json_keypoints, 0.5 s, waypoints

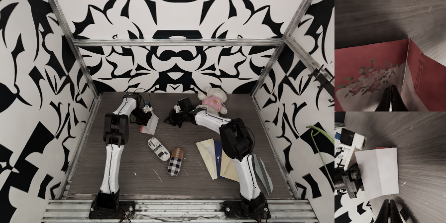R 453 65 83, 23 72 -65, -21 -62 -76, 0. L 470 158 14, -12 -54 -83, -15 -82 56, 0. Camera -123 66 904, 62 -1 -78, 0 -100 1
{"right": {"points": [425.8, -22.3, 160.7, 455.3, 70.7, 90.1, 451.2, 58.3, 75.0]}, "left": {"points": [483.6, 223.1, 113.5, 468.3, 149.5, 19.4, 471.3, 165.8, 8.3]}}

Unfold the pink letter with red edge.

{"right": {"points": [394.0, -75.4, 196.7, 425.2, 23.9, 131.6, 413.8, -10.6, 94.3]}, "left": {"points": [479.5, 192.6, 130.0, 462.8, 105.4, 37.4, 477.4, 187.1, 1.9]}}
